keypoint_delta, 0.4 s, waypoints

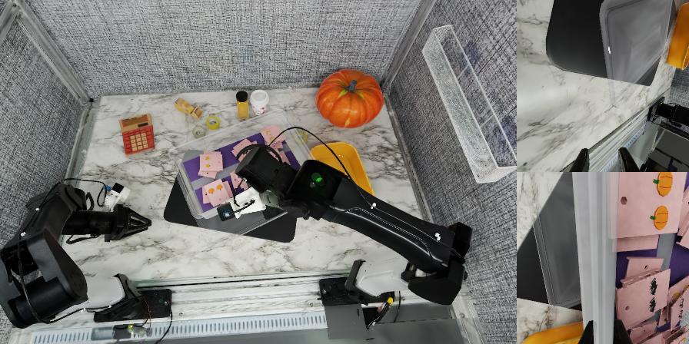R 0 640 297, -32 84 43, -37 -53 77, 11. L -309 788 261, 75 64 17, 62 -77 16, 24. Camera 889, 0 88 48, 100 0 0

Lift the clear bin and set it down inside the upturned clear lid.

R498596506502503493508517477 L500500500503497501497503499
